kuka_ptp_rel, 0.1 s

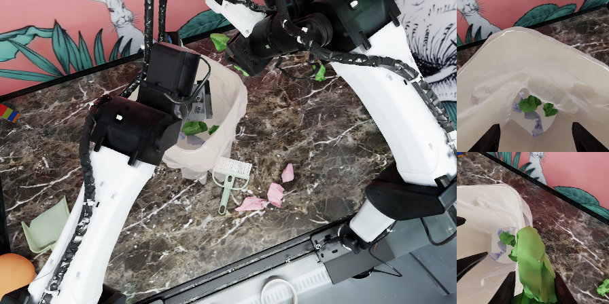R joints 18 108 130 -74 -8 -11, 429 -140 328, 53 32 -79, 52 -85 1, 36. L joints -42 118 127 -61 -15 -19, 411 -19 263, 59 -22 -78, -33 -94 2, 72. Camera 131 -10 750, 26 -10 -96, -36 -93 0

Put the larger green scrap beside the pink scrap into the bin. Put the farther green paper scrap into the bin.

R: PTP_REL {A1 1.07, A2 0.02, A3 -0.16, A4 0.34, A5 0.69, A6 1.23}
R: GRIP(31.5)
L: PTP_REL {A1 0.08, A2 -0.33, A3 -0.32, A4 0.00, A5 0.06, A6 -0.09}
L: GRIP(72.1)
